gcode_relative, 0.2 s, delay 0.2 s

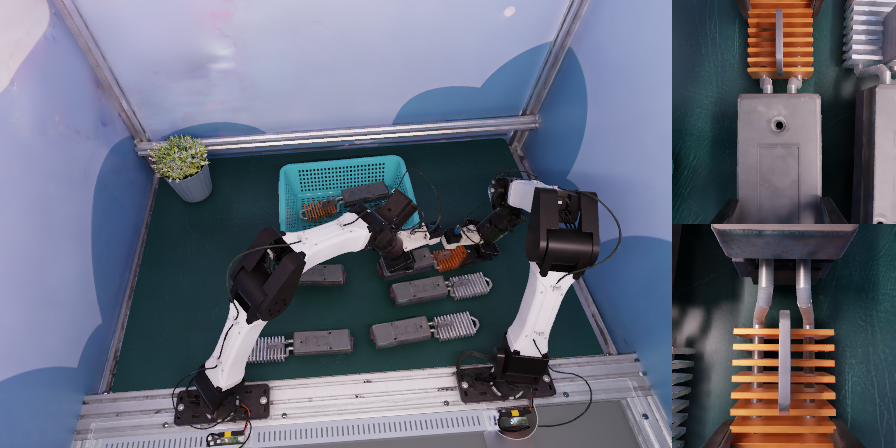R 317 -281 23, -9 51 -85, 98 18 1, 53. L 290 -132 69, 9 -48 -87, -98 -18 -1, 45. Camera -193 48 936, 57 -1 -82, -7 -100 -3

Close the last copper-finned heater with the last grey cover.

T1 G91 G1 X-0.1 Y-0.7 Z-0.8 A-0.2 B0.0 C0.1 S36.0
T2 G91 G1 X-0.4 Y0.0 Z-0.3 A0.0 B0.0 C0.0 S30.3
